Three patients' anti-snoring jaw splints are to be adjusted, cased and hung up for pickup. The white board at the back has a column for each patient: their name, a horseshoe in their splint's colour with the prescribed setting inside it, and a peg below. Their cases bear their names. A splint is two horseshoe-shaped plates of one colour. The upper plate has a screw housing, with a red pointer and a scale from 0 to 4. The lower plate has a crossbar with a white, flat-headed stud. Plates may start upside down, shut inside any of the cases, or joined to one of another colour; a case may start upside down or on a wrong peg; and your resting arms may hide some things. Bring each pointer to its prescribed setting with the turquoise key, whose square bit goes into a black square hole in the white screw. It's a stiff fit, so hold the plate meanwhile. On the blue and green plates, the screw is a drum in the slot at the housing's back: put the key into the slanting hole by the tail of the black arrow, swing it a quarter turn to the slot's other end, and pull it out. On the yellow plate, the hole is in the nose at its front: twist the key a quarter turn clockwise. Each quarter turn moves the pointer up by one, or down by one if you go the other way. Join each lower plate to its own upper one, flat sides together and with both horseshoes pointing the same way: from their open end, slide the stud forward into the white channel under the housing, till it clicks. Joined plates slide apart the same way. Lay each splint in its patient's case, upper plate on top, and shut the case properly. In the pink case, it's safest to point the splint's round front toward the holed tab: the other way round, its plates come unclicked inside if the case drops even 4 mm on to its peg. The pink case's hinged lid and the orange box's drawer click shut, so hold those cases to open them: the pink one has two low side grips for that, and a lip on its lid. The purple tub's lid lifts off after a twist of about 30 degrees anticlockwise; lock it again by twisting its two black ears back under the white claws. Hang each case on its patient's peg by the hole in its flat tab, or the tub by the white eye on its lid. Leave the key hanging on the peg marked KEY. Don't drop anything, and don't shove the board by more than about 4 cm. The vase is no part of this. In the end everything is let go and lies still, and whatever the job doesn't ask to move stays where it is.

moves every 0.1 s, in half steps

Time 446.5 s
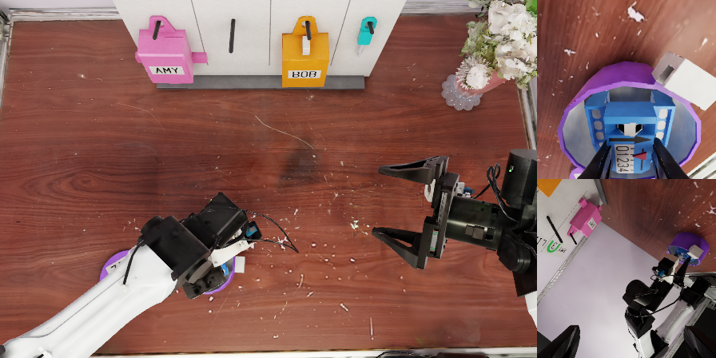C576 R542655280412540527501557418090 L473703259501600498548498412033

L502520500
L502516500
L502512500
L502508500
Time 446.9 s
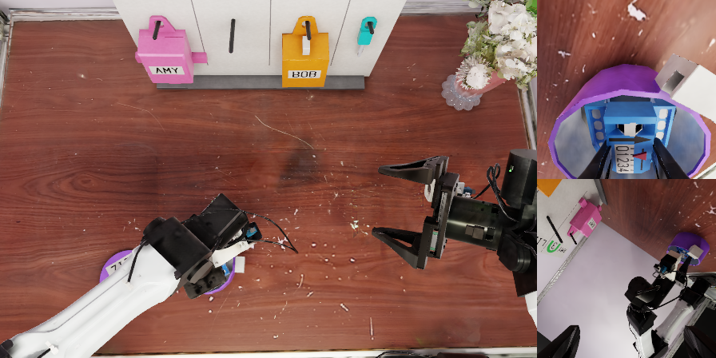C576 R542655280412540527501557418090 L473705259501600498548498412033

L502504500
hold
hold
hold
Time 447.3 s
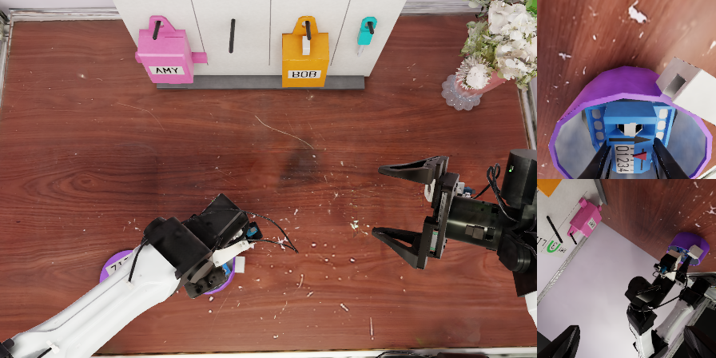C576 R542655280412540527501557418090 L473705259501600499548498412033

R495506497511494497460 L499502498500500500514
R487514493522488493460 L499502498500500500513
R471534482551472486478 L499502498500500500512
R459546475578458479500 L500500500
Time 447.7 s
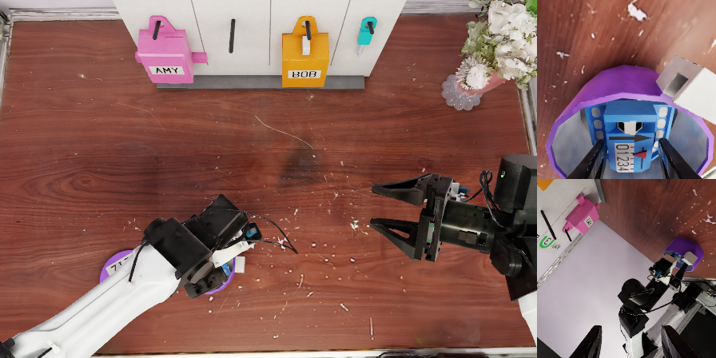C576 R540659278412540525508565425050 L473706259501600498548498412045

R448556470602446474500 L500488500
R444556475618440474500 L500474500
R443554479630438477500 L500446500
R443552481635438479500 L501416502
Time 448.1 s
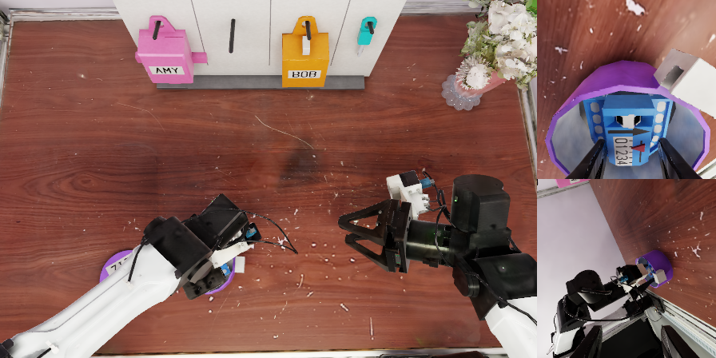C576 R532671271410540516534588468050 L472704258500600497548498412045

R444550484640440484500 L499390504502498492500
R442546485644440487500 L490378498501498488500
R441546487645440491500 L453396482499496481500
R439546489646442494500 L423418470496496474500
